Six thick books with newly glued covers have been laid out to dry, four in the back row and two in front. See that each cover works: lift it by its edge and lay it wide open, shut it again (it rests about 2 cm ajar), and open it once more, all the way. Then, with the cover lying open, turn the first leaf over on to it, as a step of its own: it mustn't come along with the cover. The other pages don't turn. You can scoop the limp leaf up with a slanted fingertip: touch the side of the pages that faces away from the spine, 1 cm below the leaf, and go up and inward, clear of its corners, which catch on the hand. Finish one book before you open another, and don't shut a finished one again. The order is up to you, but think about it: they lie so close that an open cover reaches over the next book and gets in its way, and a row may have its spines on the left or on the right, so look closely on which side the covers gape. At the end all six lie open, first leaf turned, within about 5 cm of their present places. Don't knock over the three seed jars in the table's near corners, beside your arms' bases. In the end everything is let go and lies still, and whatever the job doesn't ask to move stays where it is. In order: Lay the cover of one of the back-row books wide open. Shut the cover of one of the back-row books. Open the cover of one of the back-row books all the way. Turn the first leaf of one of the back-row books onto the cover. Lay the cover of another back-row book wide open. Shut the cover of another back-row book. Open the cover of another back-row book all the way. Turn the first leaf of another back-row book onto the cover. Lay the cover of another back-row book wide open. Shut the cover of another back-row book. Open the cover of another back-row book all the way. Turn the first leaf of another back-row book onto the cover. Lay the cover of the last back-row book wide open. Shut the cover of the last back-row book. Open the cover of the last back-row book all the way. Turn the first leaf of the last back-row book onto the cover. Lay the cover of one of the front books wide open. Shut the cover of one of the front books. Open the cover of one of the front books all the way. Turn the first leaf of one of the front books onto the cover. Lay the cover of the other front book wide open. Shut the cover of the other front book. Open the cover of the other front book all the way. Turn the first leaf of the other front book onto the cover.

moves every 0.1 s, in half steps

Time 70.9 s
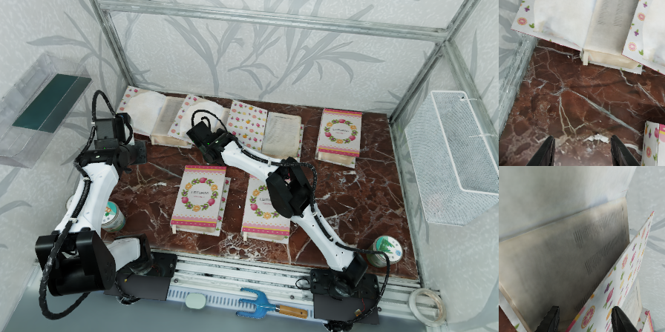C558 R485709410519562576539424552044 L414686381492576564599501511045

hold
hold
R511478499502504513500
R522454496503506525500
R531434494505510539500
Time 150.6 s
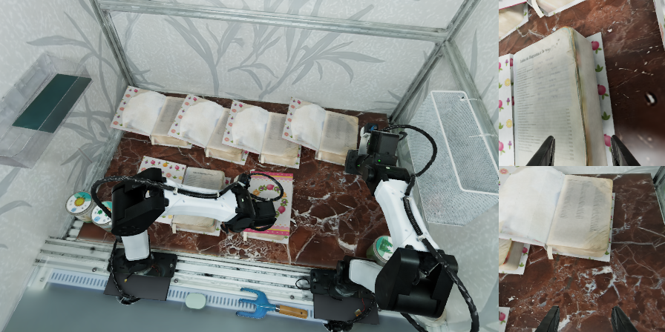C558 R587684373511571569599499485044 L481710347471574561583551478045

L486516513515498508500
L488512512515500508500
L485506516515498508500
L480502518514496511500
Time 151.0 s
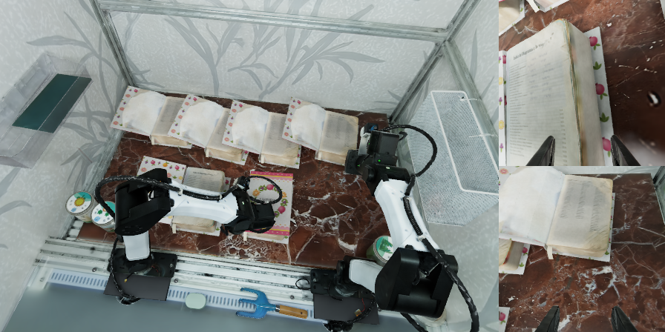C558 R587684373511571569599499485044 L480713347471574561583551478045

L476500520514496511500
L472500520513496514500
L468498522513494514500
L473494522513496514500
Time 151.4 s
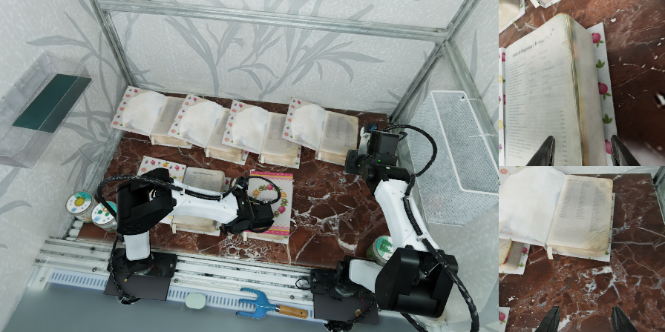C558 R587684373511571569599499485044 L479714347469573560583552479045

L478492519512496512500
L481492516514498511500
L483490515514498511500
L483490515514498511500
L483490515514500511500
